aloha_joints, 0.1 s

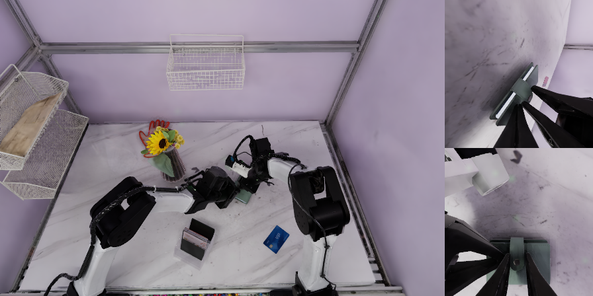R joints 13 111 70 -29 -21 -44, 392 -143 41, 22 43 -87, 88 -47 -1, 21. L joints -47 127 76 11 6 -87, 366 -124 32, 44 -64 -64, 40 -50 77, 0. Camera -115 -65 882, 63 -1 -78, -2 -100 0
[-0.821, 2.219, 1.323, 0.193, 0.105, -1.523, 0.00, 0.234, 1.931, 1.226, -0.503, -0.371, -0.769, 0.22]

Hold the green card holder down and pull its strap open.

[-0.822, 2.220, 1.323, 0.170, 0.108, -1.524, 0.01, 0.234, 1.934, 1.235, -0.508, -0.370, -0.770, 0.35]
